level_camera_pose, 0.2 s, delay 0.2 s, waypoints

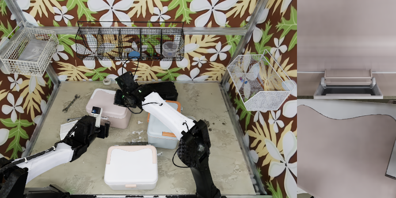R -134 658 516, -45 76 47, 88 47 9, 0. L -235 766 457, 16 57 81, 98 1 -20, 70. Camera 876, 0 78 63, 100 0 0
R466664379455576547588547509000 L441692364516557581598501480070

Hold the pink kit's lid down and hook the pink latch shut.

R466664379455575548588547510000 L442689369517554582598500479070
